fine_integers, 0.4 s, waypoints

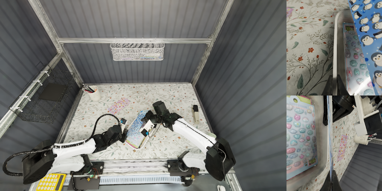R 245 -52 167, 28 71 -64, 32 56 76, 2. L 215 66 70, 61 -47 -64, -54 -84 10, 6. Camera -126 -47 876, 64 -1 -77, -2 -100 0
24454,-5177,16739,6357,26699,12642,184,21543,6557,6975,24956,-6749,11157,642

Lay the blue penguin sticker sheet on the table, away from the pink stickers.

22126,-6008,15287,7039,27934,12298,0,21739,6948,6633,25218,-6506,11095,0
